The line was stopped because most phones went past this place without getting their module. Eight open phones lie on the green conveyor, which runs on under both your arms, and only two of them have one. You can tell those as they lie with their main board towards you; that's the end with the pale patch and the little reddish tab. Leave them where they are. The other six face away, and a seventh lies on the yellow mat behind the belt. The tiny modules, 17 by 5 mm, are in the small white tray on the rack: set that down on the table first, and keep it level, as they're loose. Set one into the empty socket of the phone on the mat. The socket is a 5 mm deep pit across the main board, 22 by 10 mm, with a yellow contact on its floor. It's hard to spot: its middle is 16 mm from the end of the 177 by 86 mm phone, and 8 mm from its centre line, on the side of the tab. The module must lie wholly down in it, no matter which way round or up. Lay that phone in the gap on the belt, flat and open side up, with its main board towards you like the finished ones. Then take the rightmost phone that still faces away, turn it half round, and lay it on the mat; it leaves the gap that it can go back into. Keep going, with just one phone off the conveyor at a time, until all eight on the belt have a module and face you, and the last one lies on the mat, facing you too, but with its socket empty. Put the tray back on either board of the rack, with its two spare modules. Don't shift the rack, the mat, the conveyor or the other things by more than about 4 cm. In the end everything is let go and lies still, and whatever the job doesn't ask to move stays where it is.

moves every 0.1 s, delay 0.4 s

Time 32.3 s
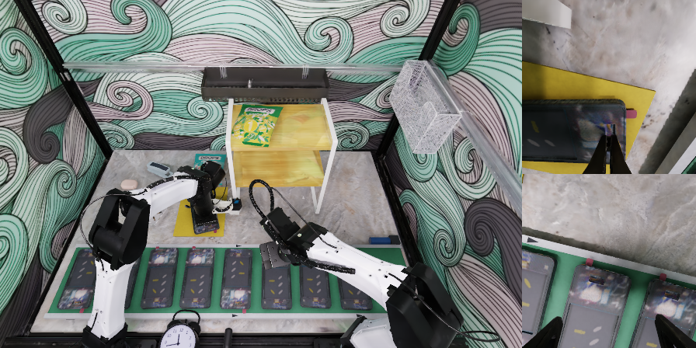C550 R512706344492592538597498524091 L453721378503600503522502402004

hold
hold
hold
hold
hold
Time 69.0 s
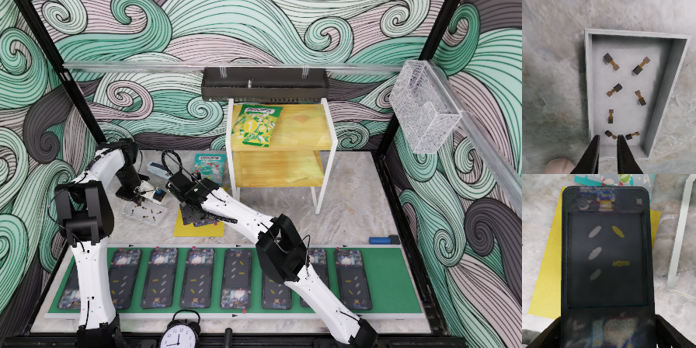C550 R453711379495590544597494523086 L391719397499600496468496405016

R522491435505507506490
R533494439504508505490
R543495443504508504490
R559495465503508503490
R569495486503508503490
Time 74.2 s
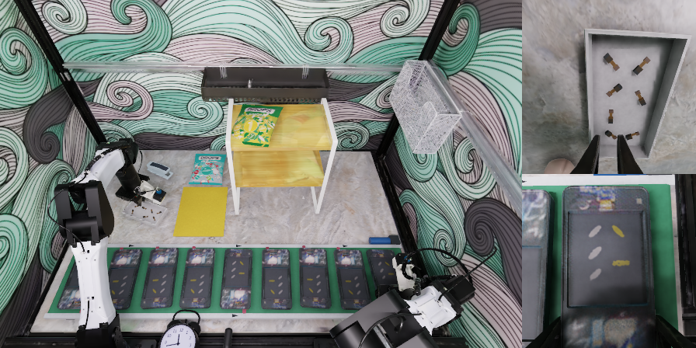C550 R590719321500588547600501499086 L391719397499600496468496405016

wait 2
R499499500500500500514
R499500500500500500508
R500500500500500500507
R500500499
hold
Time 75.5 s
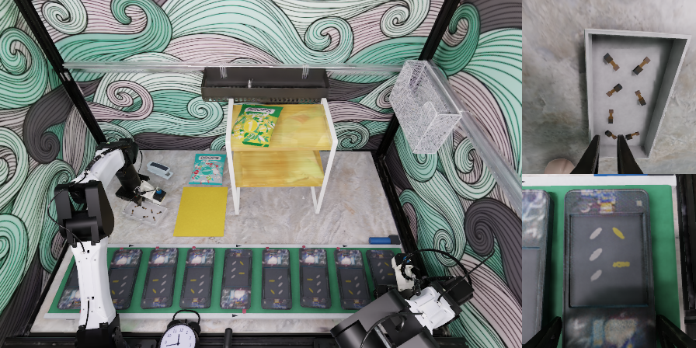C550 R590720322500587548600501499092 L391719397499600496468496405016

R496474515497519501500
R492487530495537503500
R496493540494554503500
R498494546495570500493
R501492550496582496493
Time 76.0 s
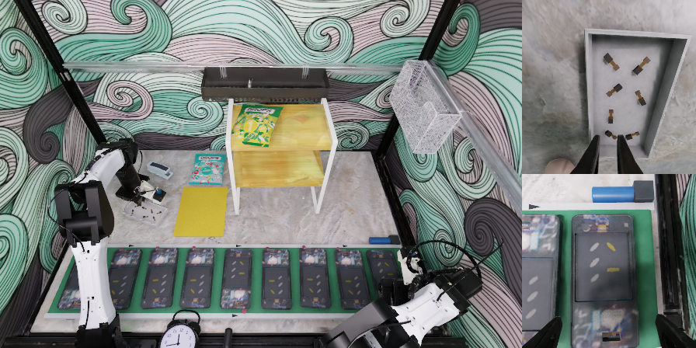C550 R590710324503587550600498497092 L391719397499600496468496405016

R489488547498591493493
R475486544500597491500
R463488534501599490495
R454490525501599489500
R458500515501588489500
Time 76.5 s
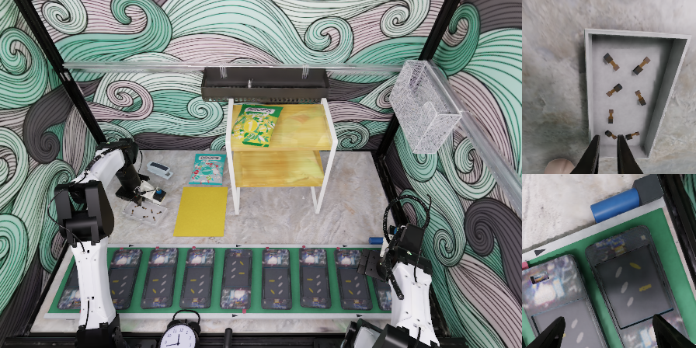C550 R580711336514594532591501458085 L391719397499600496468496405016

R464508508501576488500
R477511501501559487500
R491512497502543487500
R505505495503528488500
R512496497504516489500
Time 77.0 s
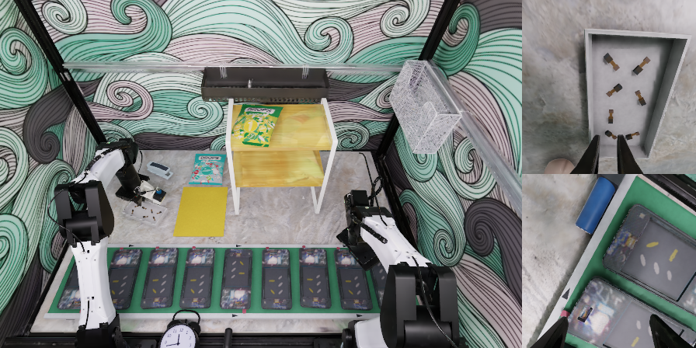C550 R570710346527596510549495413080 L391719397499600496468496405016

R513494499502508490500
R512494499500504491500
R512494498499502491500
R512494499499501492500
R510495500499500493500
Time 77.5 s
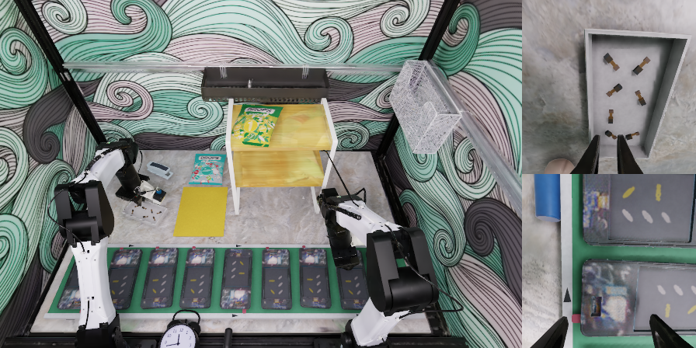C550 R562716347534594494502493400080 L391719397499600496468496405016

R508496501500499494500
R505498501500499496500
R503499500
hold
hold
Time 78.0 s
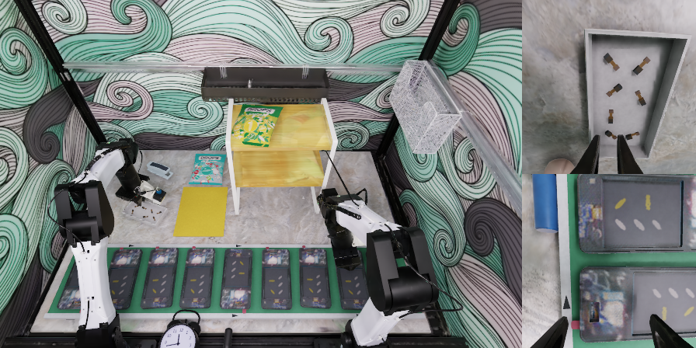C550 R564715347538592493499493400080 L391719397499600496468496405016

hold
hold
R499503500500501501500
R500506501
R500507501500502501500
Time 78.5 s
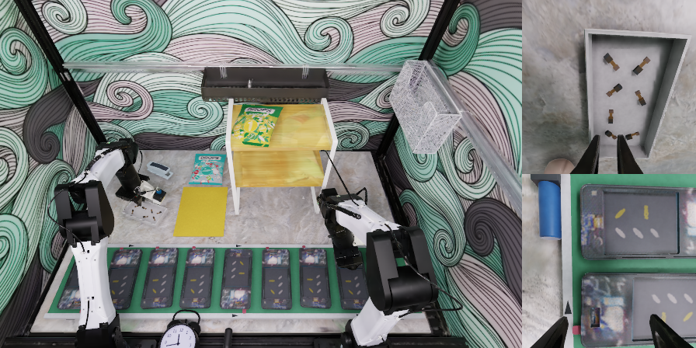C550 R565714347541591494499493400080 L391719397499600496468496405016

R500509501500503501500
R501510502501504501500
R501509502501504501500
R501507502502503501500
R500505501502502501500
R500504501
R501504499
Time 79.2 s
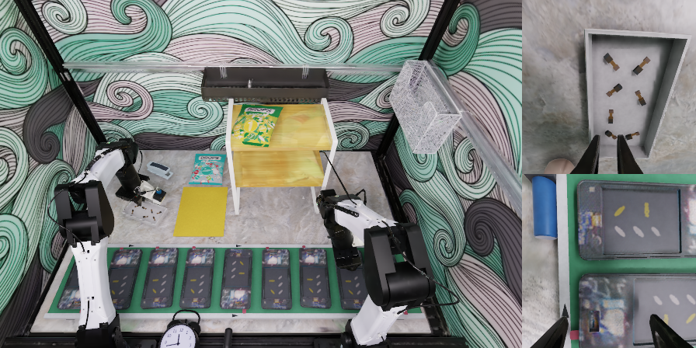C550 R565716347541591491498492400080 L391719397499600496468496405016

R501503499
R500503498
R500505498
R500508498
R500507499
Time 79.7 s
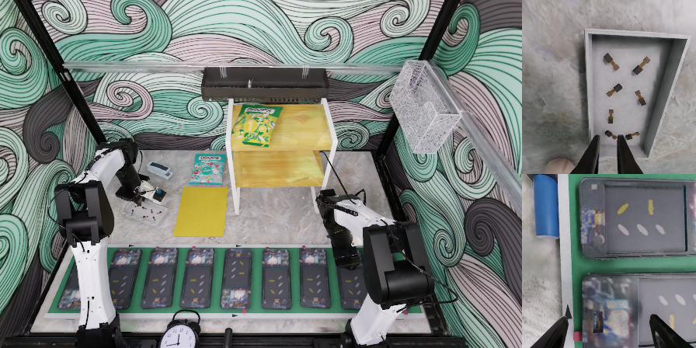C550 R565717348541591492497493400080 L391719397499600496468496405016

R500508500
R500509501
R500508500
R500509499
R500500500500500500500
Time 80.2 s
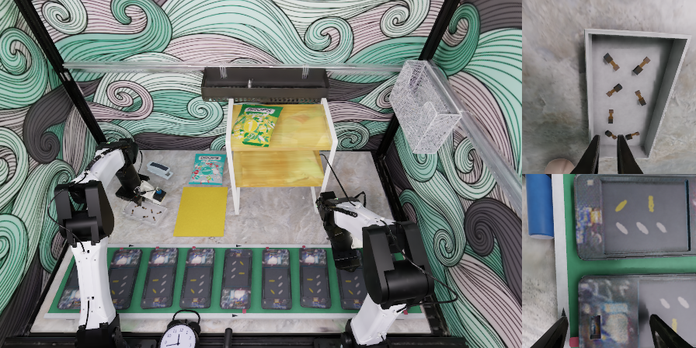C550 R565718347541591493496494400080 L391719397499600496468496405016

hold
R500499500
R499498500
R499497500
R499497500
R499496500
R499495501
R499494501
R499494501
R499495501500500500494
R499496501500500500494
R499496501500500500460
R499497502500500500460
R499497503501500500460
R499497503501499500460
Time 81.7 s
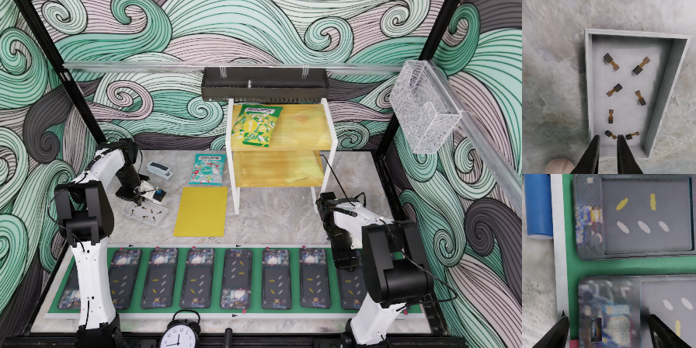C550 R565719347541591493496494400076 L391719397499600496468496405016

R499497503500499500460
R499489503
R499480503
R499468501
R499460497
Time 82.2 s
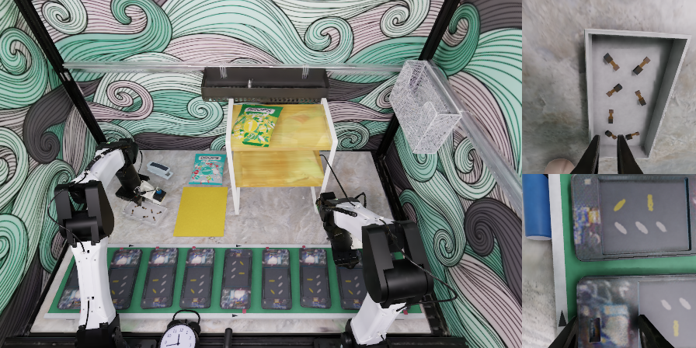C550 R565719347541591492495494400057 L391719397499600496468496405016

R491457494499493500490
R483458491498486500490
R462470487497470499490
R446480485496456499490
R432489486496445498490
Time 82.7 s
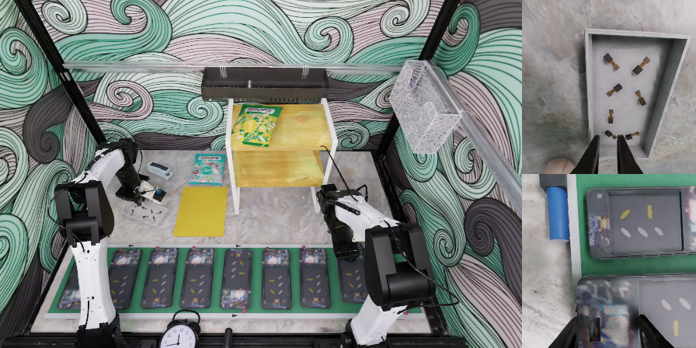C550 R565711350541591494495496400057 L391719397499600496468496405016

R429496485496440497490
R428500487497438497490
R426500491499437498490
R424499494501436499490
R421499496501435500490
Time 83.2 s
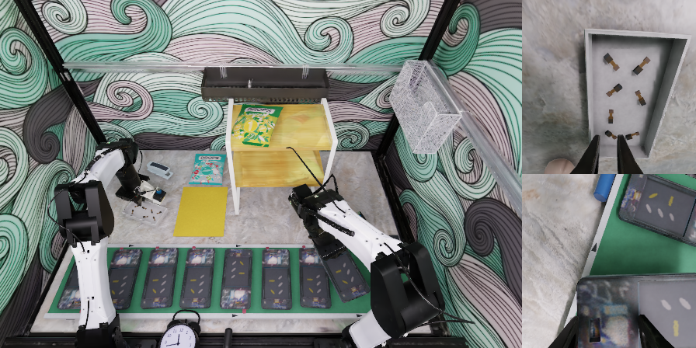C550 R545701347539591513540496409057 L391719397499600496468496405016

R419499496501434500490
R415499495501433501490
R410499495501432501490
R404497496501431503490
R400494497502430505490
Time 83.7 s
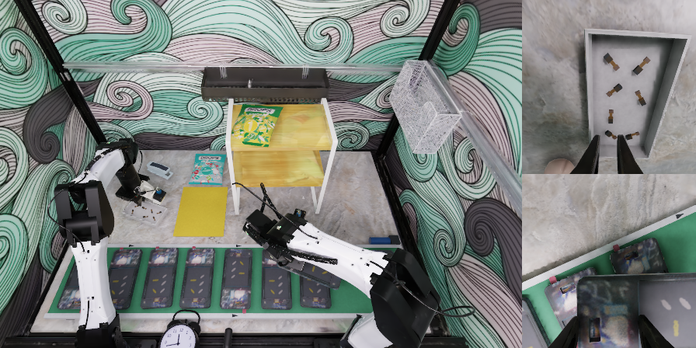C550 R518701341524591534591492459057 L391719397499600496468496405016

R399492495502429506490
R398491496502428507490
R397490497502427508490
R407490515502432509490
R419489532502437509490
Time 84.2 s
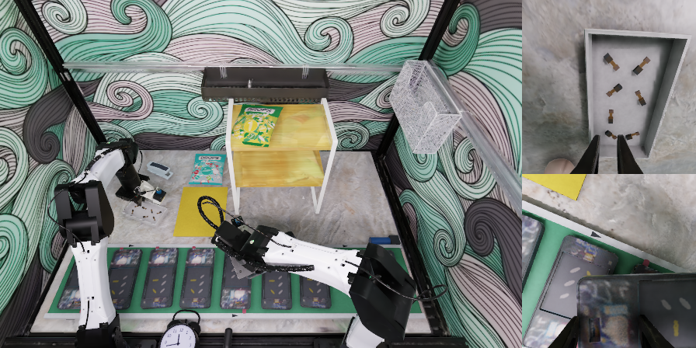C550 R487704337493593536589489544057 L391719397499600496468496405016

R444489552502453508490
R470491567501467507490
R488499570501479505490
R493507567500484505490
R492519554499488504490
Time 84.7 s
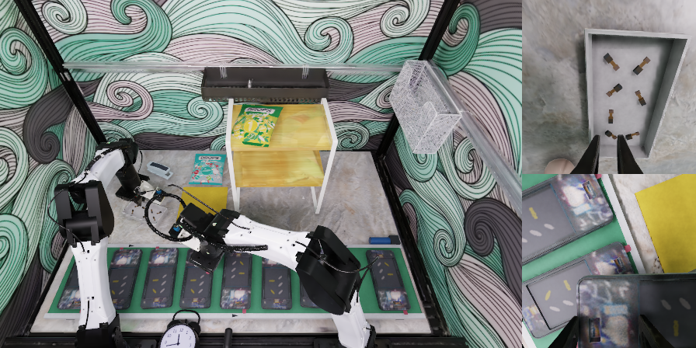C550 R454705344468593517533494594057 L391719397499600496468496405016

R491527543499489504490
R490527524499491505490
R489522511499492506490
R486512503500493507490
R484507502501494508490
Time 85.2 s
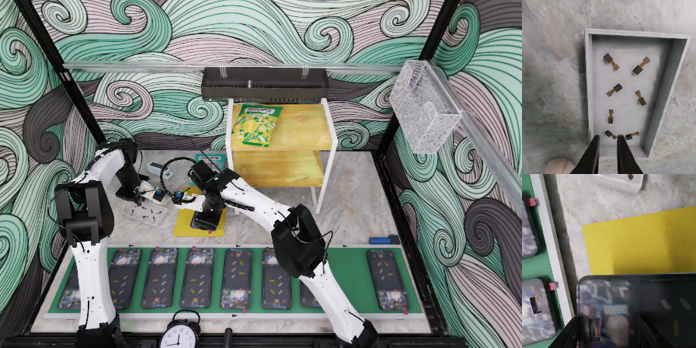C550 R452710375465593513518493598057 L391719397499600496468496405016

R484504501502495508490
R485504501501495508490
R486501501501495507490
R485496502502495508490
R484496502502496508490
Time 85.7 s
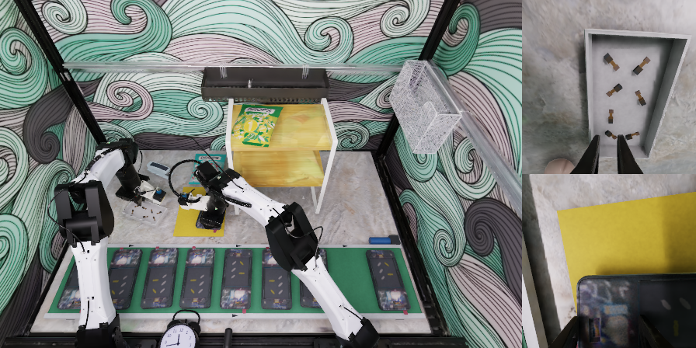C550 R453719379466594510515495599057 L391719397499600496468496405016

R485496502502496508490
R487496502501497507490
R491497501501497505490
R494497501501498503490
R497499500
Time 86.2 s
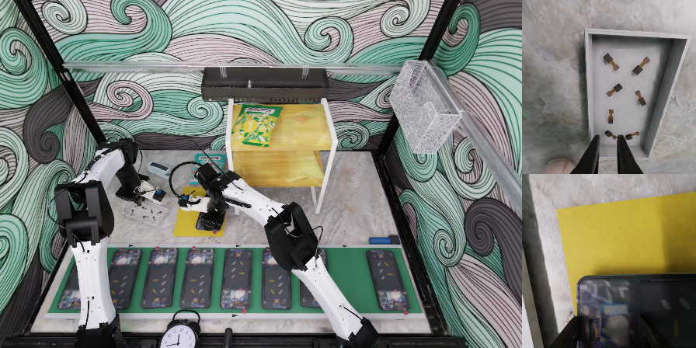C550 R453720379465593509514495599057 L391719397499600496468496405016

hold
hold
hold
hold
hold
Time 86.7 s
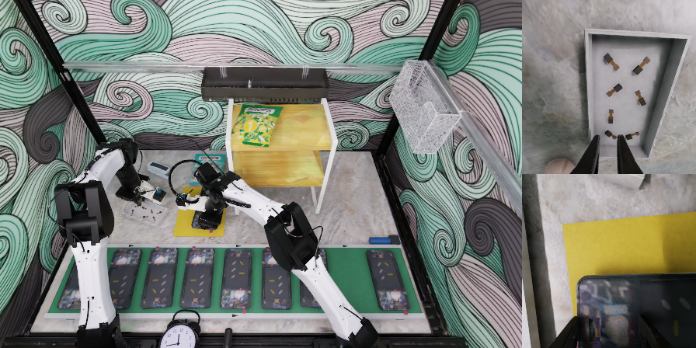C550 R450720380459591509511495599057 L391719397499600496468496405016

R501501499
R502504499
R502506499
R501505500
R500500502
R498499503
R499501502
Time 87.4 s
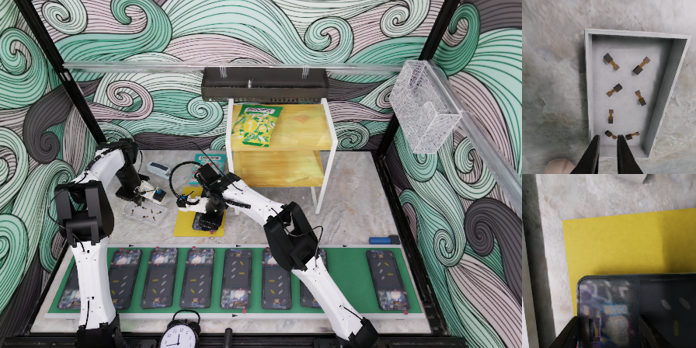C550 R450721379460591509511495599057 L391719397499600496468496405016

R500500500500500500490
R500500500
hold
hold
R500499500500500500516
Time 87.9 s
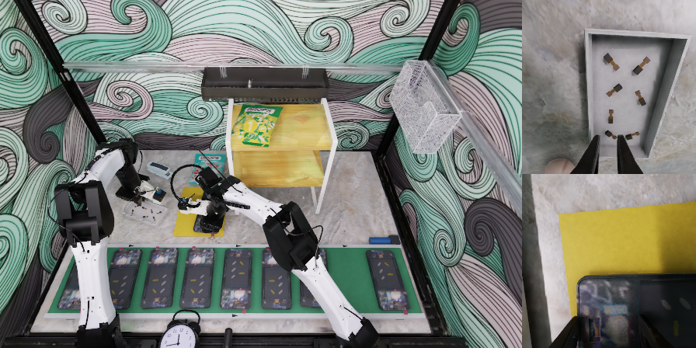C550 R450724379460591509511496599057 L391719397499600496468496405016

R500499500500500500516
R500499500500500500514
hold
hold
hold
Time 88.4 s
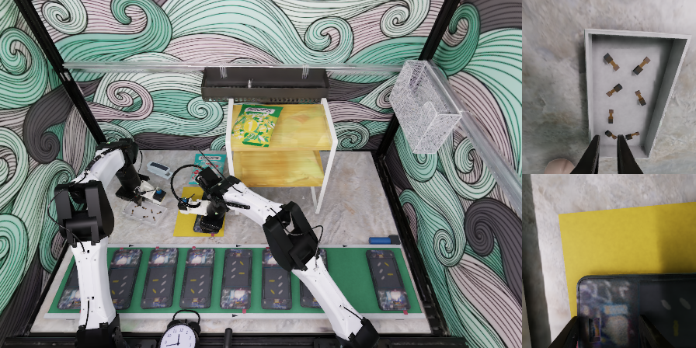C550 R450724379460591509511495599058 L391719397499600496468496405016

R500492500 L500494500
R500485500 L500488500
R501473499 L500486500
R502464497 L500486500
R507463485 L500495499
R512463474 L500501499
R523472451498500498500 L500506499
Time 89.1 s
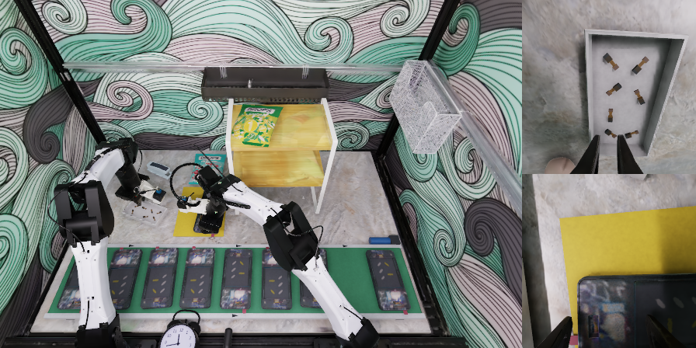C550 R450722379460591509511495599072 L391718397499600496468496405016

R528474435 L500510499
R541478436501502501500 L500510500
R547480450504505504500 L500505502
R561485475506518504500 L500502503
R571490493506529503500 L500502501
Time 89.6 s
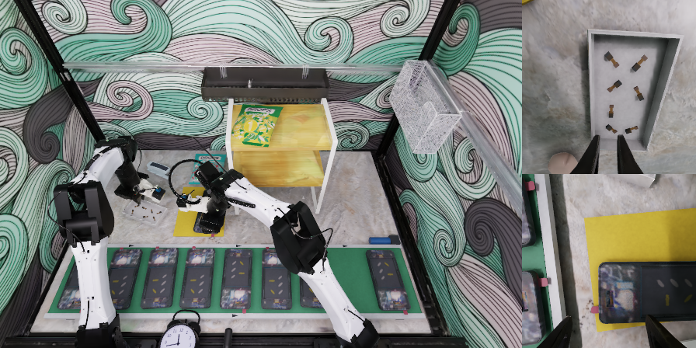C550 R455713370462592506510498599072 L391718397499600496468496405016

R579492509506545503500 L500502501
R583493515506556502500
R584495515505564501500
R585496513504568501500
R589497513504570500500
